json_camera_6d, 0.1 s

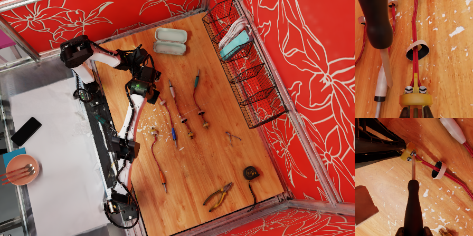R -133 -106 1325, 5 6 100, 90 43 -7, 18. L -129 -163 1444, 62 65 44, -78 44 44, 14. Camera 1400, 1 -26 -97
{"right": {"position": [-0.133, -0.106, 1.325], "rotation": [0.437, -0.899, 0.032, 0.898, 0.434, -0.071], "gripper": 0.018}, "left": {"position": [-0.129, -0.163, 1.444], "rotation": [-0.092, 0.618, -0.781, -0.778, 0.445, 0.443], "gripper": 0.014}}

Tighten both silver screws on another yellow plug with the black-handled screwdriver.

{"right": {"position": [-0.132, -0.103, 1.343], "rotation": [0.439, -0.896, 0.068, 0.898, 0.434, -0.078], "gripper": 0.005}, "left": {"position": [-0.129, -0.163, 1.444], "rotation": [-0.092, 0.619, -0.780, -0.778, 0.444, 0.444], "gripper": 0.007}}
